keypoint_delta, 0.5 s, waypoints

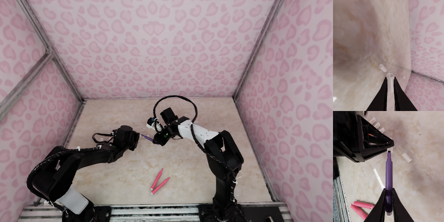R -66 782 443, -61 79 5, 47 31 83, 14. L -172 803 493, 26 62 74, 29 -78 55, 14. Camera 881, 0 77 64, 100 1 0

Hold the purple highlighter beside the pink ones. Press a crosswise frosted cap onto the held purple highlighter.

R499499500508506511496497488 L498490499491496502501476519
